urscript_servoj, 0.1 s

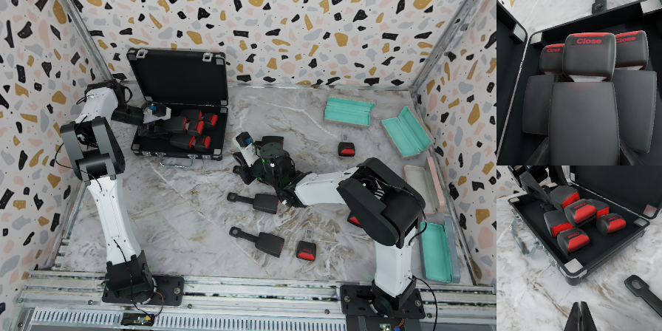R joints 45 117 58 37 -4 -1, 371 87 82, 59 71 -38, 77 -64 0, 0. L joints 16 146 125 -72 54 117, 497 317 60, 21 -78 -59, -95 -2 -32, 48. Camera -94 32 823, 51 2 -86, 5 -100 0
servoj([0.7859, 2.0379, 1.0038, 0.6464, -0.0756, -0.0215]) # right
rq_move(255) # right
servoj([0.2874, 2.5488, 2.1734, -1.2540, 0.9420, 2.0471]) # left
rq_move(120) # left

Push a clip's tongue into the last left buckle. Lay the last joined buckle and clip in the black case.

servoj([0.2837, 2.5561, 2.1792, -1.1993, 0.9539, 2.0431]) # left
rq_move(240) # left
